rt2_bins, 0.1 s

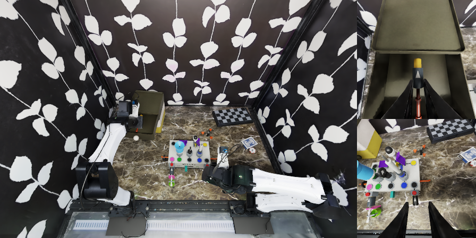R 166 -125 181, 70 3 -71, -6 -99 -11, 38. L 412 292 212, 64 -9 -76, -10 -99 4, 21. Camera -118 68 886, 63 -1 -77, 0 -100 1

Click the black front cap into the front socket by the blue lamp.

0 136 126 132 127 131 125 147 127 128 126 128 129 128 240
